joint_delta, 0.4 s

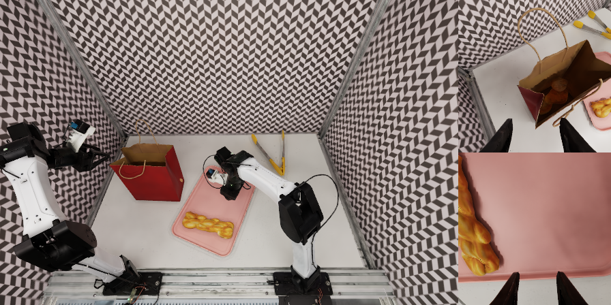R joints 38 110 93 -65 -5 -25, 305 -49 101, 5 14 -99, 90 -45 -2, 42. L joints 35 92 110 -82 46 56, 339 390 336, 66 -41 -63, -53 -85 -1, 49. Camera -104 -58 878, 63 1 -78, 0 -100 -2

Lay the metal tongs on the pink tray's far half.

R403496485554475472499 L500500500500500500501
